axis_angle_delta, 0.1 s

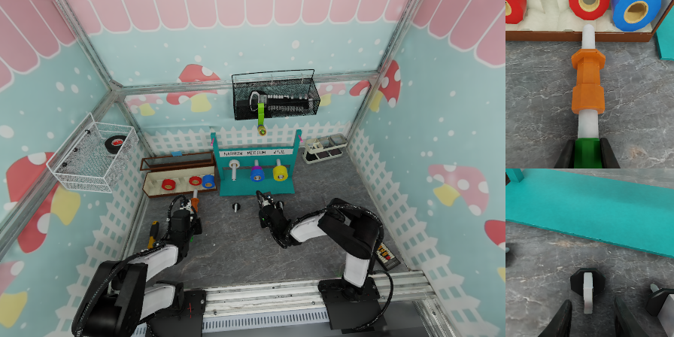R 333 -44 36, 80 18 -57, 22 -98 1, 37. L 306 282 46, 76 4 -65, 6 -100 1, 21. Camera -96 34 852, 64 -3 -77, -7 -100 -1

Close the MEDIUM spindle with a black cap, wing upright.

right position: 1.2 0.7 -0.6; rotation: 0.89 -0.20 0.42 1.5; gripper: 3.8
left position: 1.8 0.0 1.1; rotation: -0.01 -0.99 -0.15 2.6; gripper: 0.0
